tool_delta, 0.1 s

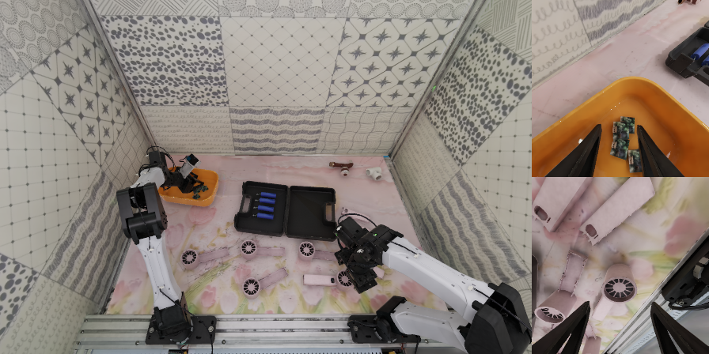R 274 800 258, -1 100 0, 40 0 -92, 77. L -283 823 657, 59 65 48, 65 -2 -76, 49. Camera 886, 1 77 64, 100 -1 0

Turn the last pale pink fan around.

R499498508501501500501 L500500500500500500501
